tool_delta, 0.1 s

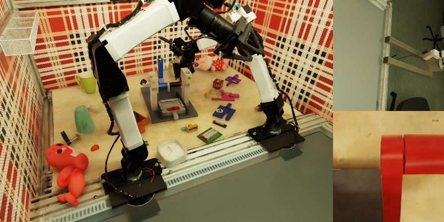R 73 560 1112, -16 86 49, 96 3 26, 40. L 231 226 587, 84 52 -17, 31 -71 -63, 39. Camera 640, 0 58 82, 100 0 0

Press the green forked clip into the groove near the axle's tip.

R514482418509499480499 L500500500500500500501
